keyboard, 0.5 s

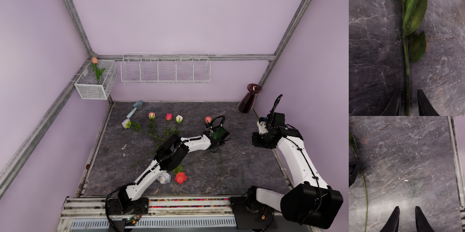R 442 692 420, 8 91 40, 99 -1 -17, 24. L 280 846 526, 36 76 55, 87 -49 10, 24. Camera 866, 1 75 66, 100 -1 0

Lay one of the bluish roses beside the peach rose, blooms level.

L> a60 r66 s11 k2 q5 j3 z12
